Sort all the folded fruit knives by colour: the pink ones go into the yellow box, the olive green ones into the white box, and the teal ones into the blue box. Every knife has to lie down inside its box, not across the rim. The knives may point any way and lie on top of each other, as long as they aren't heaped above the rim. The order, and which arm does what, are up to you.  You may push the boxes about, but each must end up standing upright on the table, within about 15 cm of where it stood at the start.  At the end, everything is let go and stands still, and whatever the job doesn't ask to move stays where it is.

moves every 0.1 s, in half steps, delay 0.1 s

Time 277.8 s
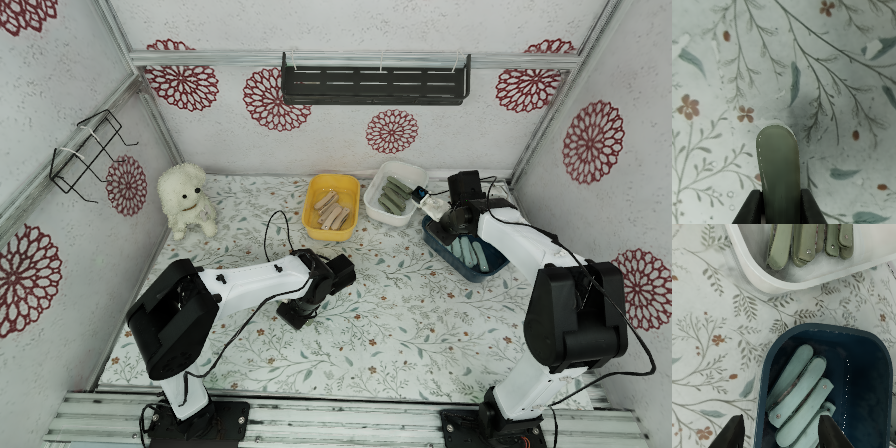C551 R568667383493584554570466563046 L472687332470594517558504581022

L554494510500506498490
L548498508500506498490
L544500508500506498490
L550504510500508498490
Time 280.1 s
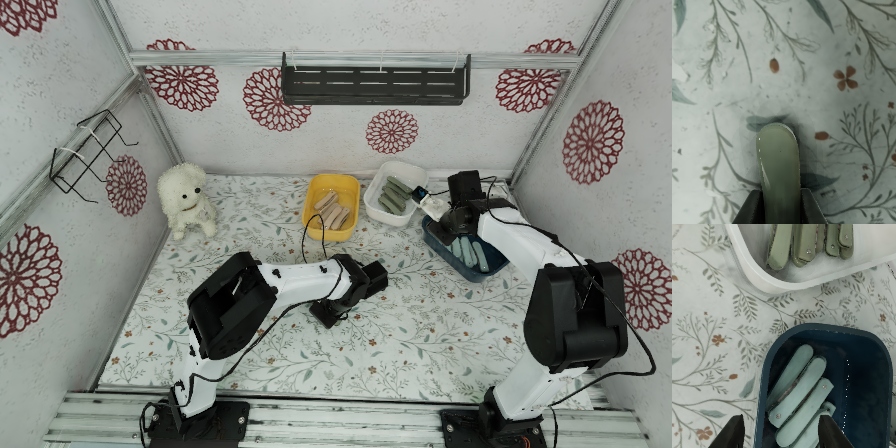C551 R568667383493584554570466563046 L490696337471594520566504575022

L504502498
L502502498
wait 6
L500502498500500500525
L498500498500500500525
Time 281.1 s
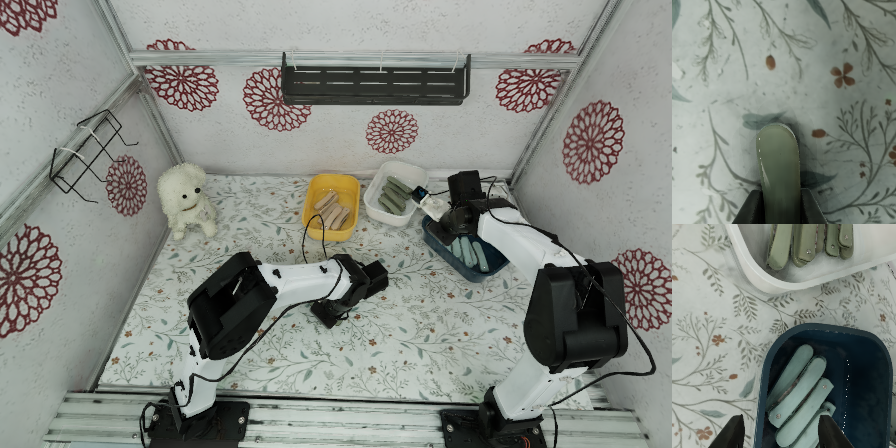C551 R568667383493584554570466563046 L491696337472594520566503575023

L498500498500500500521
R500498500
R486502491 L500490504
R471504481 L500478504
R453508468498500502500 L494462508504502496500
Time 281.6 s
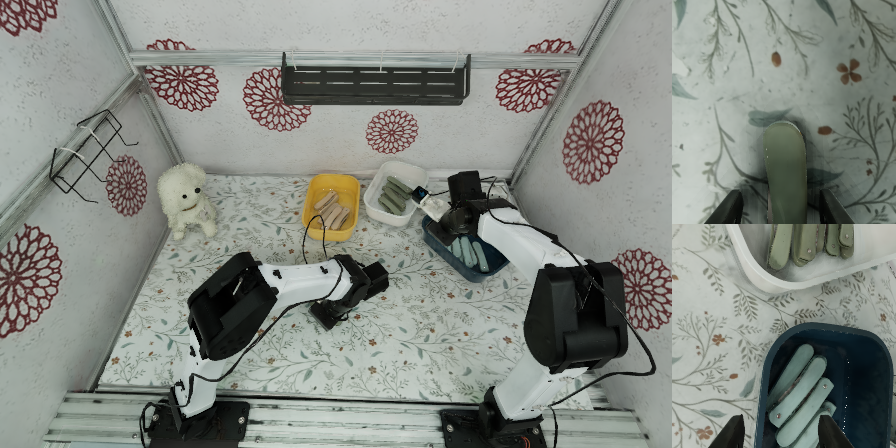C551 R568667383493584554570466563046 L490696336472594520567505574045

R436510461496500504500 L487446515504504494500
R432512459494500506500 L477434521508510492500
R434514457494502508500 L467422528511514487500
R436518457492504508500 L453418532513516487500
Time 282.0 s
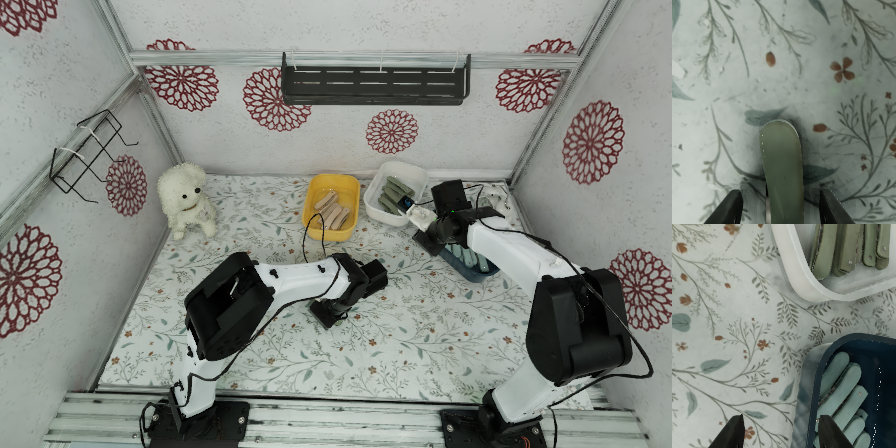C551 R557669376488585551568469567046 L490694336475595520569503572045

R436520455492504508500 L450422536516518489500
R436520457492504508500 L450430536516520491500
R436520457492504508500 L450436536516522491500
R436520459494504508500 L450436538518522491500
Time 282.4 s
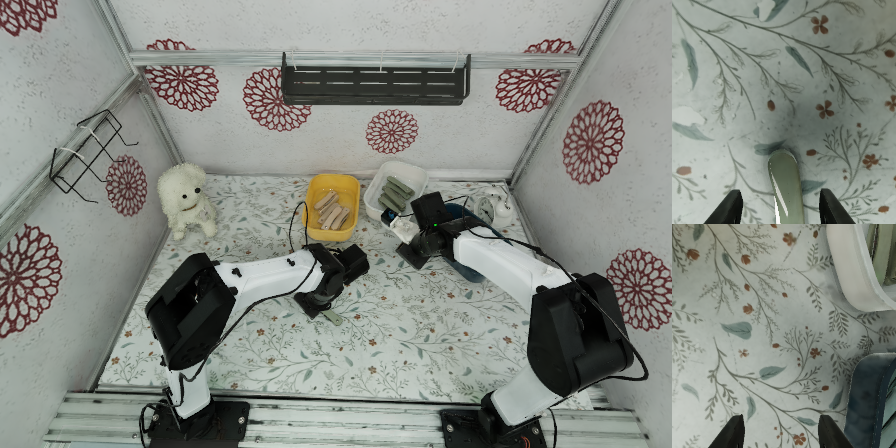C551 R546673368483587546567476570046 L484687341482595525574496567045

R436518459494504508500 L450436538520522491500
R436520459494504510500 L450436538520522491500
R436518461494504510500 L452438538520522491500
R434518461494504510500 L452438540520522491500
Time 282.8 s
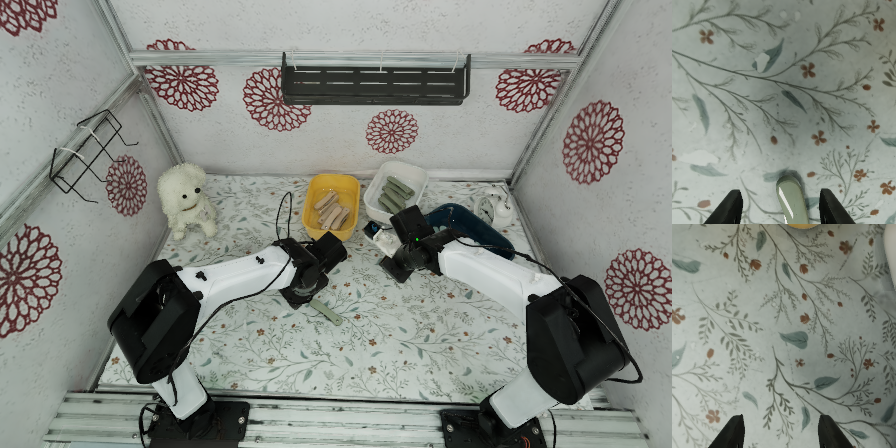C551 R535676360478588542566482573046 L476683346490595531579489560045

R432518461494504510500 L452440538522522493500
R432520461494504510500 L452440536522522493500
R434524459494504508500 L452440536522522493500
R434528459492504508500 L452440538522522493500
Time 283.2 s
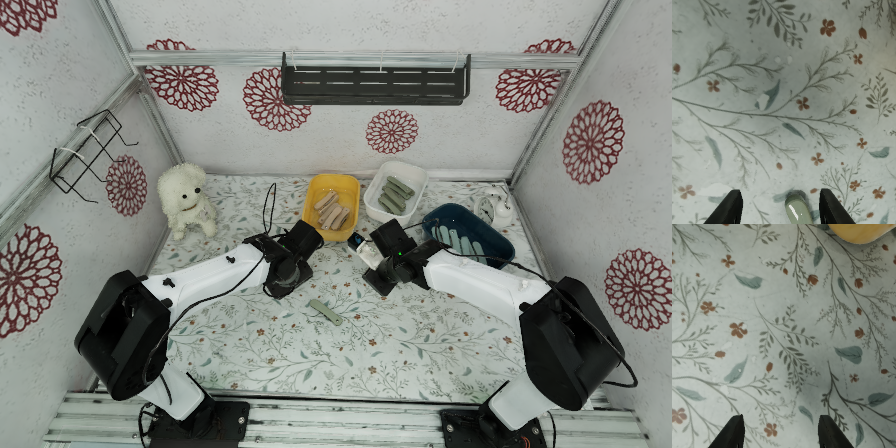C551 R524678353473588538565487575046 L469679351497593536584483552045

R432530459492504508500 L452440538524522493500
R432534461490504508500 L454442536524522493500
R434540461490504506500 L454442536526522493500
R438540463490504504500 L457444534526520493500
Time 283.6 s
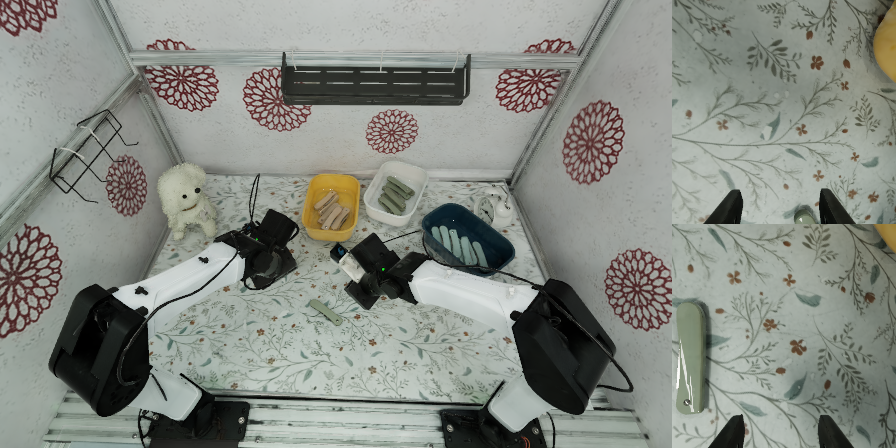C551 R512680345467587535564493577046 L461675356504591541587476544045

R446536466490504504500 L463446532524518495500
R455532474492504504500 L469450527522516495500
R471524487494506502500 L479454519520512497500
R476522491496506500500 L481456515518508499500
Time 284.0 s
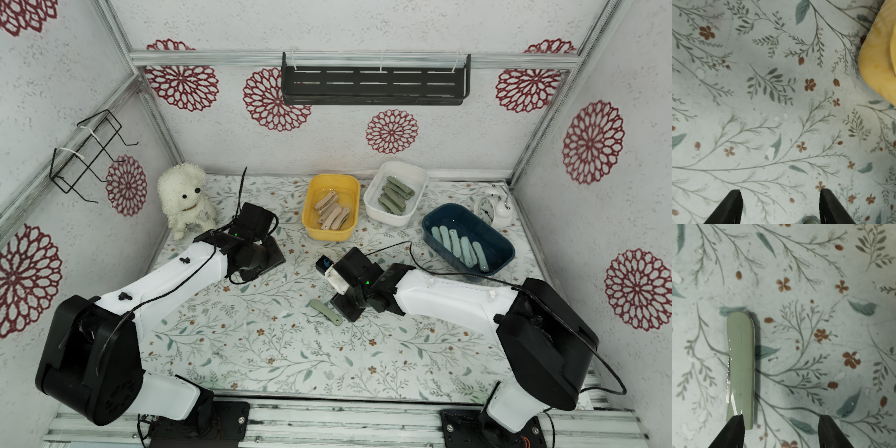C551 R504683339464588532563498578046 L457673360510589545589472537045

R476520491496504500500 L481458513518506499500
R473520489 L477458515518504499500
R476518491 L477458515518502499500
R478516495 L479458515516502499500
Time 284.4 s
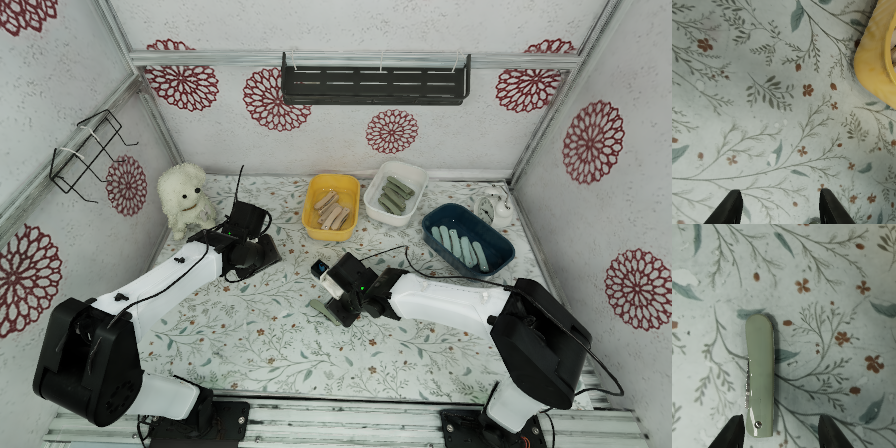C551 R501685337462588530563500578046 L454672361513588546590470532045

R478514497 L481458513516502499500
R478514499498504500500 L479458513516500499500
R478512501 L479456515516500499500
R480508505 L483458513516500499500
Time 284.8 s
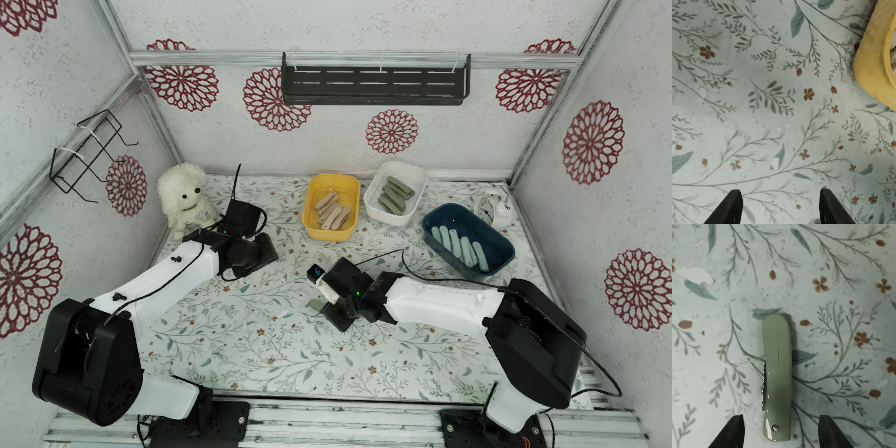C551 R499686334462588529563501578046 L453672362514587547590469530045

R484506505 L486458511516500499500
R488506507 L488458511516498499500
R490508508 L488458511516498499500
R490508508 L486458509516498499500
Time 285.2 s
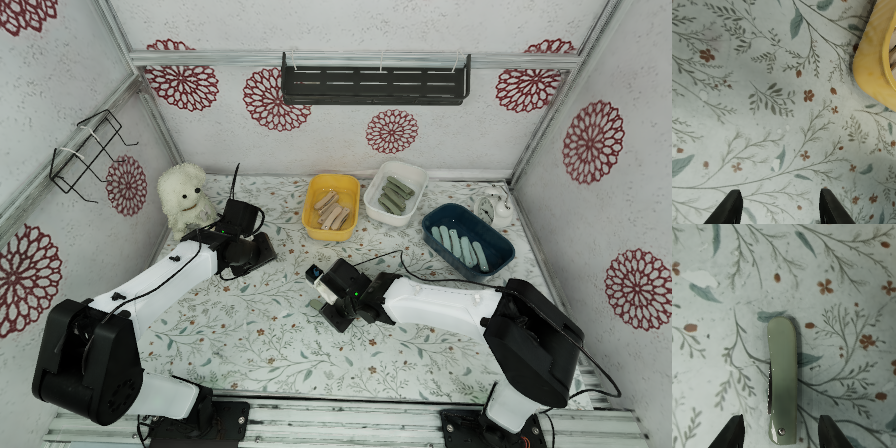C551 R498686334462588529563502578046 L453672363515587547590469529045

R490508508 L488462509514498499500
R492506506 L492476506510498502500
R496504504 L496492504
R498500504 L496500502
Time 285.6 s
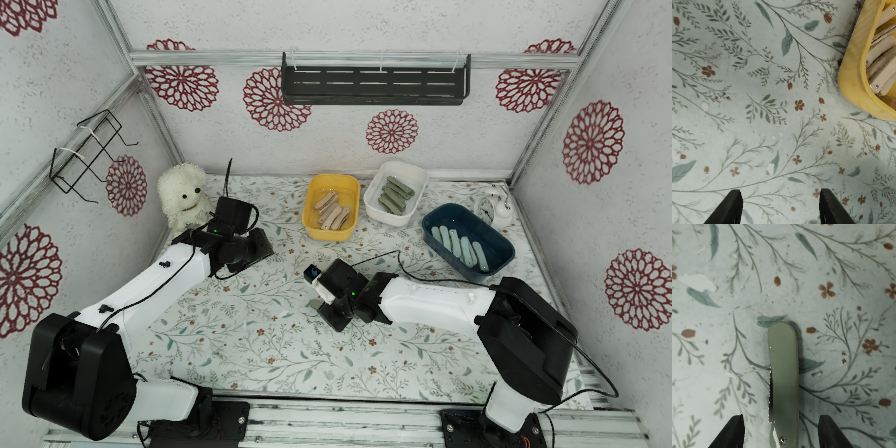C551 R497687335462588529564502577046 L451666364516584553590466528045

hold
hold
hold
hold
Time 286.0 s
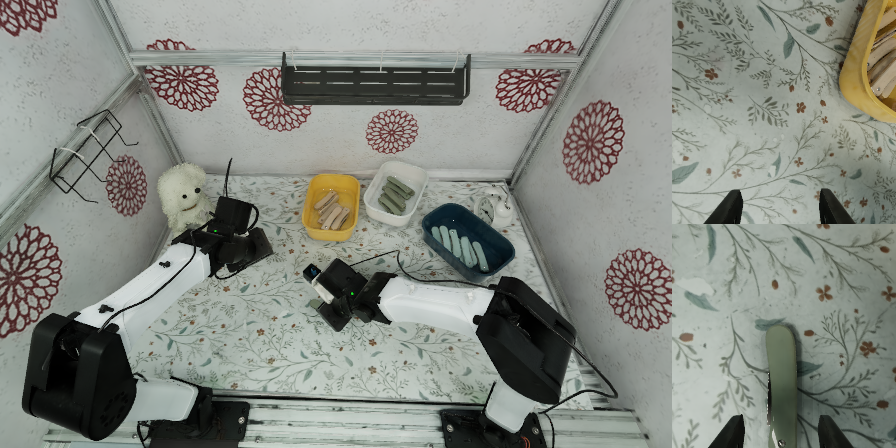C551 R496687335463588530564501577046 L451666364514584553590467528045

hold
hold
hold
R494508504
R488514511500496500500
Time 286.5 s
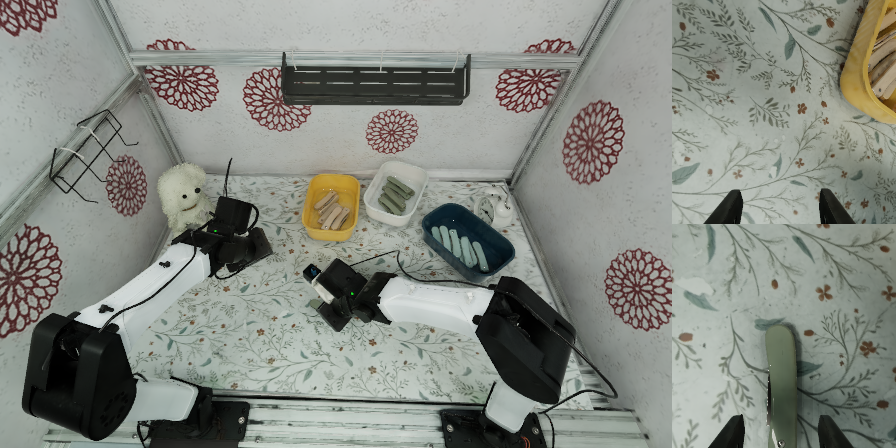C551 R496687335463588530564501577046 L451666364514584553590467528045

R485520515
R483522515500494500500
R483520515502492502500
R481520515502492502500
